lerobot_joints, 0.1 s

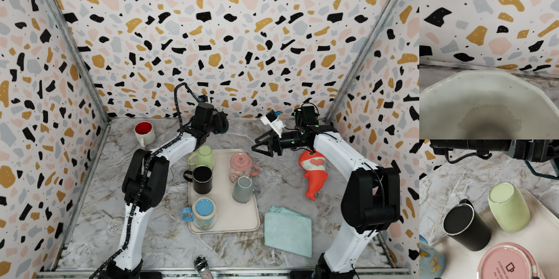R joints 5 105 84 -37 -59 -29, 407 -119 223, 19 88 -43, 85 -36 -38, 60. L joints -26 129 103 -1 -3 -29, 586 25 174, 82 -35 -45, -15 -90 42, 83. Camera -120 64 882, 64 -2 -77, -1 -100 1
{"right_j1.pos": 5.2, "right_j2.pos": 105.1, "right_j3.pos": 84.3, "right_j4.pos": -37.3, "right_j5.pos": -59.3, "right_j6.pos": -29.0, "right_grip.pos": 63, "left_j1.pos": -26.4, "left_j2.pos": 129.5, "left_j3.pos": 103.4, "left_j4.pos": -1.2, "left_j5.pos": -3.3, "left_j6.pos": -29.1, "left_grip.pos": 87}

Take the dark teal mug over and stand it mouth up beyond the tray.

{"right_j1.pos": 3.5, "right_j2.pos": 112.5, "right_j3.pos": 91.8, "right_j4.pos": -56.8, "right_j5.pos": -55.7, "right_j6.pos": -54.1, "right_grip.pos": 64, "left_j1.pos": -27.9, "left_j2.pos": 137.1, "left_j3.pos": 115.7, "left_j4.pos": -12.3, "left_j5.pos": -10.3, "left_j6.pos": -17.6, "left_grip.pos": 43}
